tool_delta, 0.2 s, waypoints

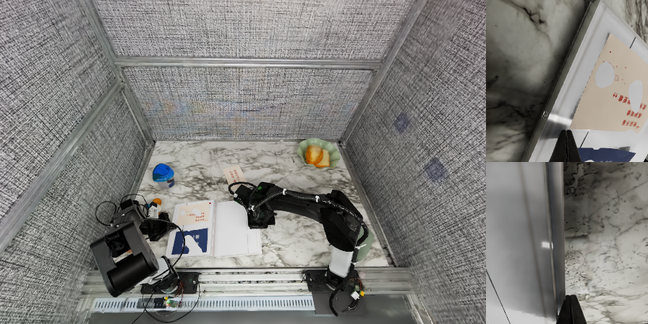R 87 812 334, 7 100 -1, 100 -7 4, 0. L -280 834 337, 47 82 32, 70 -57 43, 0. Camera 868, 1 77 64, 100 -2 0

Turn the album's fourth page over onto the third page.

R504493496504501500500 L494497502502498498500
